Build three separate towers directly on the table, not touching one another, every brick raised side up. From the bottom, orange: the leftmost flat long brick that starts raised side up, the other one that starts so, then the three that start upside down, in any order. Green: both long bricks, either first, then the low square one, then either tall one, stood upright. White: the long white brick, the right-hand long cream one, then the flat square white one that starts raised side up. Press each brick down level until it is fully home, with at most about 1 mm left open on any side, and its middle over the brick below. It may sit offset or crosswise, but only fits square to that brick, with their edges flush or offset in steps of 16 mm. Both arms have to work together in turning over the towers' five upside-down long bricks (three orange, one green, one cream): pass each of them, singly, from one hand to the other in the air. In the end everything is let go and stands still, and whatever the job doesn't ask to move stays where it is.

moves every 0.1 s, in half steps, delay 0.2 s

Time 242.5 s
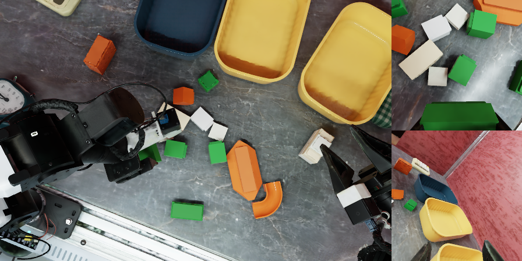C582 R556636267437501578553428544050 L479664264550586501536481409063

R407498486500468500500 L602378470454510385490
R363498471500452500500 L596368470460524389490
R345498458500446500500 L589358469467534391490
R346498443500444500500 L576360465476542402490
R356496435500446500500 L564362461482548408490
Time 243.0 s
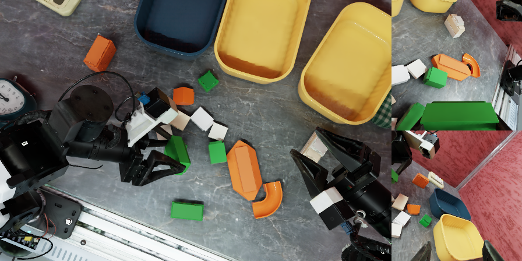C582 R540636264423502564543428554050 L494654260589542486518436425063

R401496448502462499500 L549384466488542428490
R436496462502474499500 L531410469492534445490
R472494483502490499500 L515426471500526460490
R488494492 L502428476509516467490
R494494496 L499440479512512474490
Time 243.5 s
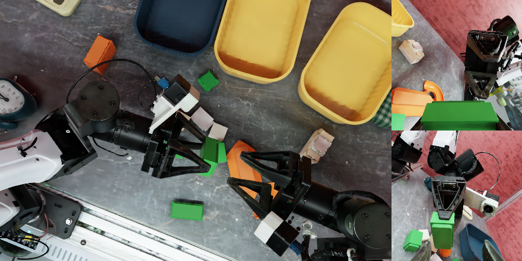C582 R516636254407502538525428565050 L506645259594508468486422439063

R497494497 L498454484510510481490
R497496497 L499462485509508484490
R497496497 L497464486510508486490
R497496499 L498470488510506486490
L498476490508504488490
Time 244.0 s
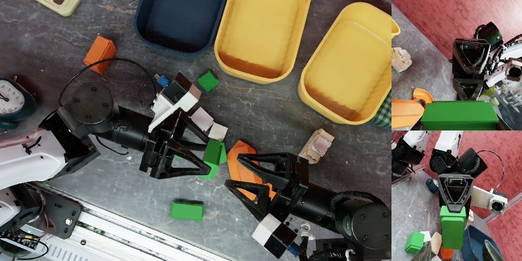C582 R515636254407502537524428565050 L506640258594502465479423439063

L500482494505502492490
L499490496
L499496498
hold
L500504500
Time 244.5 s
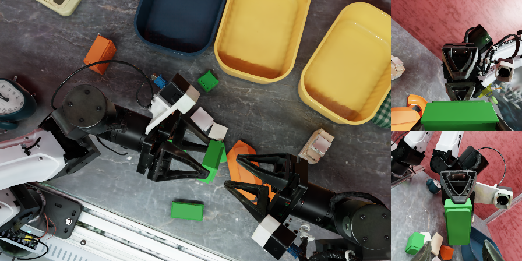C582 R515636253407502536524428565050 L506636256593497462472428437063

L500506500
L500506500
L500504500
L501504502
L501504502
L501504502
L501504502
R496498501 L501504502
R495500504 L500504500
R479498512504500499500 L500504500
R464498524504502499500 L500504500
R456500530 L500504500
R459504533
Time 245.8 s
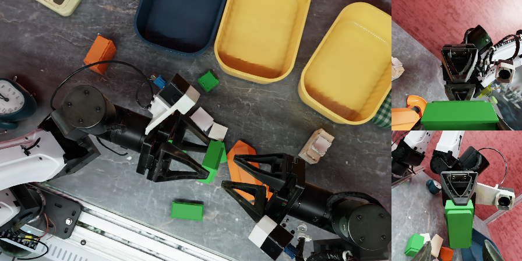C582 R514636253407502536523427565050 L506636256592497462472428437063

R475506524
R489506515499504498500
R498504511
R499504509
R499502509
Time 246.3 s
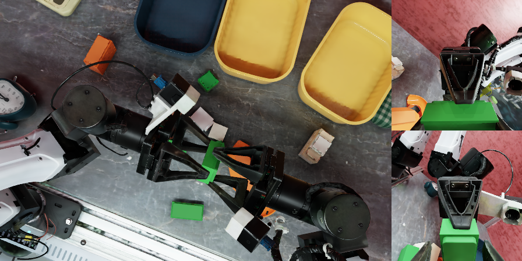C582 R506635256407502536523426563050 L506636256592497462472427437063

R500502506
R500502506
R500502506
R500502504
hold
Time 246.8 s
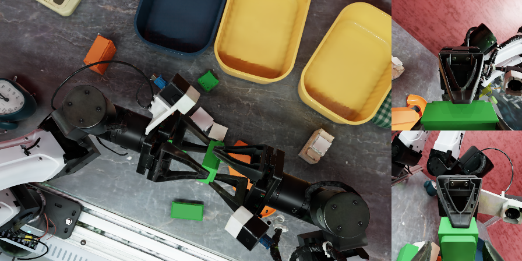C582 R506636256407502536523426563050 L506636256592497462472427437063

hold
hold
R500502500498500501460
R500500500498500501460
R500500500500500500469
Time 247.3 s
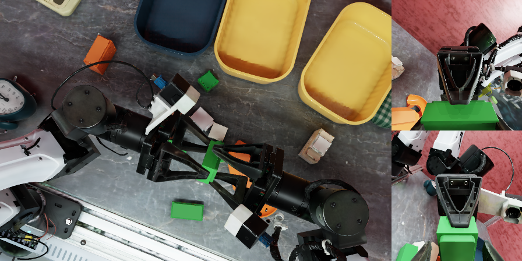C582 R506636257407503536523426564041 L506636256592497462472427437063

R500500500500500500470
R500500500500500500470 L500502500501500502517
R500500500500500500470 L500502500501500502517
L500502500501500502516
hold
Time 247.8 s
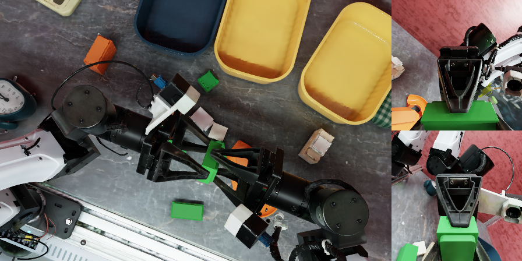C582 R506636257407503536523426564031 L506636256592497462472427437064

L500496500
L500494500
L500494500
L500494500
L490494502
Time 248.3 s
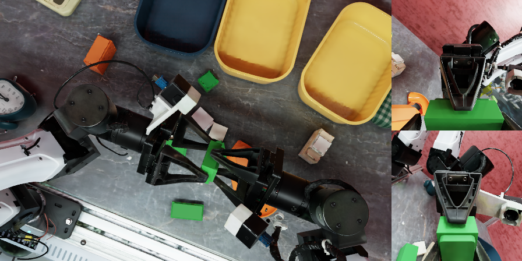C582 R506636257407503536523426564031 L506638256593499462473426438079

L480494503501502497500
R507506495494500500490 L465498509
R511510489487500499490 L452506514
R512534481460508491490 L467510521497498503500
R510554470434514484490 L490508523496494506500
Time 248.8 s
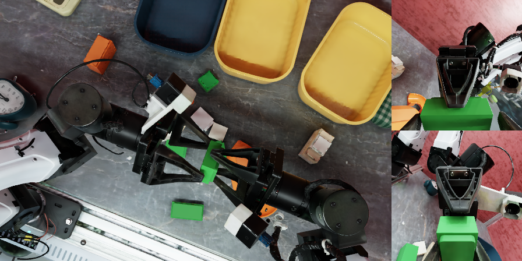C582 R506636257407503536522427564031 L503636257593498462472428436079

R504572460417520472490 L530522557494478519500
R496594455402524460490 L562536601495460532500
R493604453398526447490 L580552639502444551500
R499608451401526435490 L582584655507434568500
R508610448408524421490 L554614642512438588467
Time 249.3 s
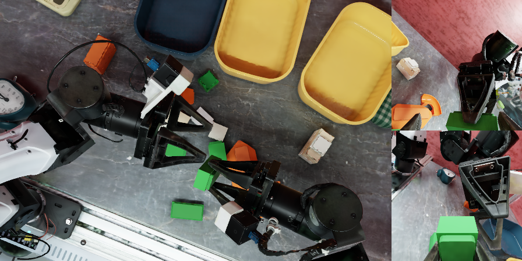C582 R505641253412527538521450584031 L506636267596504472484427434079

R513606444415522412490 L527632629517442601467
R518606440425518402490 L486636610525452612481
R525600437435514396490 L456632594529462622500
R530592437448508391490 L423616572533476627500
R533582440457504388490 L399598555533486631500
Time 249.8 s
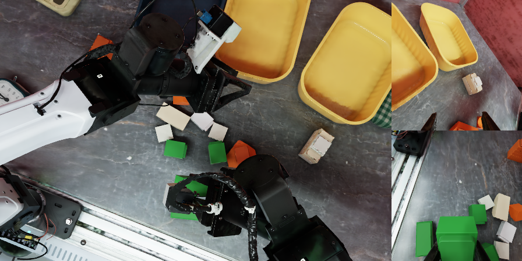C582 R499654247440577521514485598031 L519647292587548509539442428047

R531574446469500402490 L402576535526496608500
R528566451479498416490 L413556520517500585500
R528552462488500447490 L437544509508502555500
R517538472493502471490 L465530505504500533500
R516522481494506485490 L482524503500500517500
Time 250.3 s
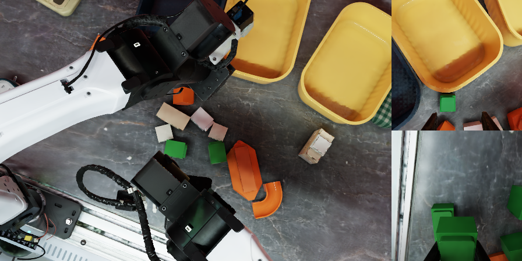C582 R495669240491600502506499600031 L510656301547584526564488424046

R515516484495506491490 L493518503500498511500
R514514482493504492490 L496516506498498507500
R514514482493502492490 L496516506498498507500
R514512482493500492490 L498514505498498507500
R514512482493500492490 L498514505498496505500
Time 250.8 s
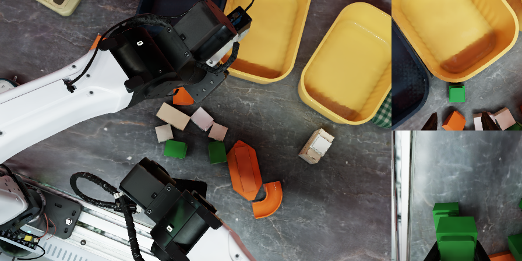C582 R495672239498600502508498600031 L507657301540588527564494423046

R514512482493500494490 L498512505
R514512482493500494490 L497508503
R515512484493500494490 L499504503
R510508488494500496490
R505504492
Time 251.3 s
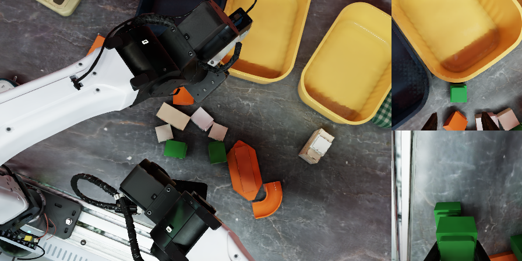C582 R496673238500600501507499600031 L507659302538589526564496423046

R502502495
R502502495
R501500497
hold
hold
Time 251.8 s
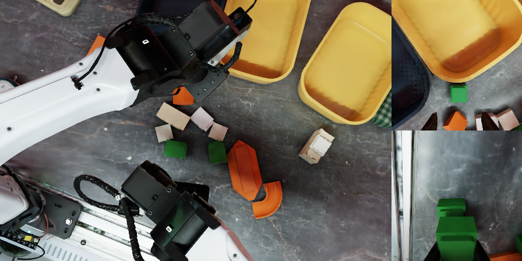C582 R497673237502600499507500600031 L507659302538589526565495424046

hold
R497498499
R499500496500498500490
R499502496
R500504494502496499490
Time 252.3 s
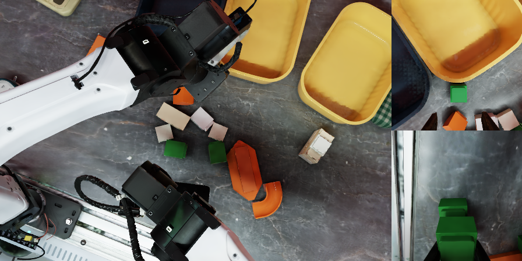C582 R497674236502600499507501600031 L507659302537589526565495424046

R500508494
R499510498
R495506504
R492506507
R492504507
R494504507
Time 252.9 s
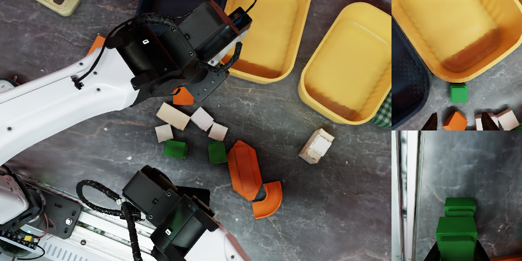C582 R498675235503600498506502600031 L507659302537589526565495424046

R494502507
R496502506
R496502506
R496502506
R496502506
R496500506
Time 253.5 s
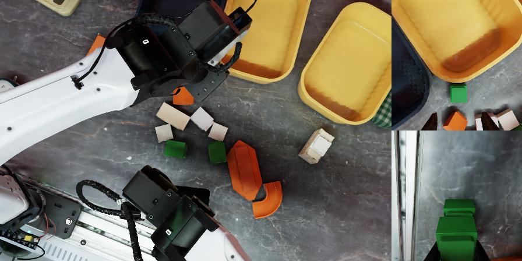C582 R498675235503600498506502600031 L507659302537589526565495424046

R500500504
hold
hold
hold
R500500500
hold
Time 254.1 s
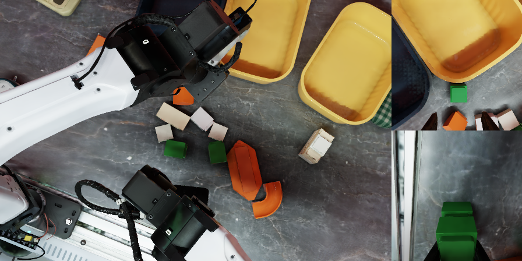C582 R497676235501600499506501600031 L507659302537589526565495424046

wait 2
R499502498
R499506498
R499508498
R500512500
R502512499
R502514499
R503520497497500499490
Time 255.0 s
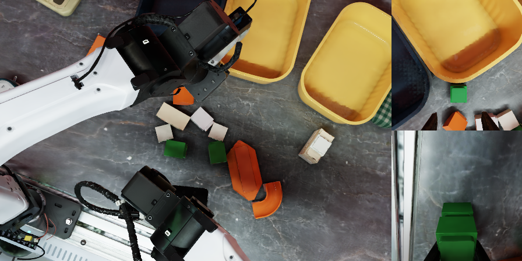C582 R497676235502600500506500600031 L507659302538589526565495424046

R505526496
R507528495
R508530493497500497490
R510530492
R510530492497500497490
R510530492497500499490
R510530492
R510528492496500495490
R507522495493500494490
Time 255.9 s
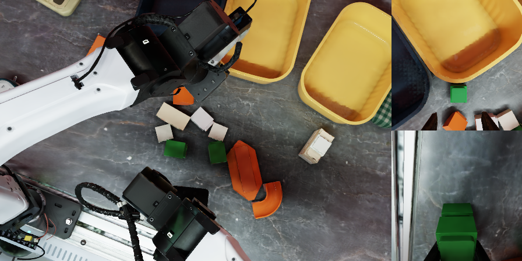C582 R497676235500600501506499600031 L507659302538589526565495424046

R507522495492500490490
R505522496489500489490
R505516496493500492490
R503510497497500497490
R504506499500500500490
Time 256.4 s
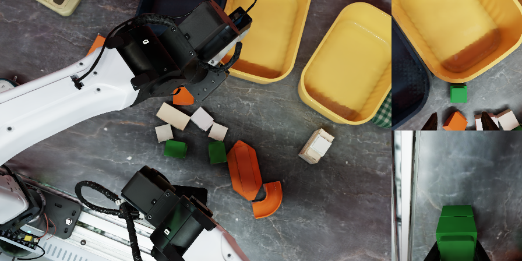C582 R497677235502600499506501600031 L507659302538589526565495424046

R502502499501500502490
hold
R502504499
hold
hold
hold
R502504499
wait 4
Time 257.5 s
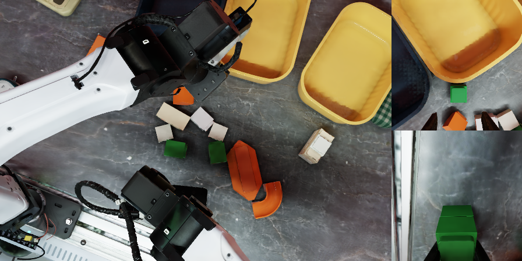C582 R497677235502600500506500600031 L507659302538589526565495424046

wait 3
R502500499500500500520
R502498499498500501520
R502496499498500501518
R498488501
R494478502501500504500
R495470504505500507500
